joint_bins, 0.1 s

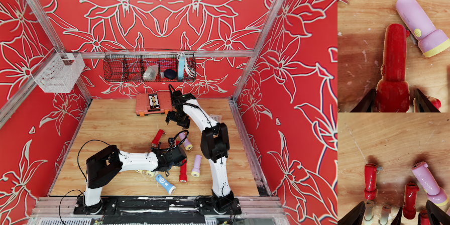R joints 25 123 115 -74 -8 39, 399 -98 132, 7 20 -98, -24 -95 -22, 91. L joints -67 115 70 -15 -24 -55, 247 -90 34, 55 -25 -80, -14 -97 21, 57. Camera -127 -66 882, 64 1 -77, 0 -100 -1

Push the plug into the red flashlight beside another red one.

129 132 133 127 128 130 247 129 123 133 117 128 130 157
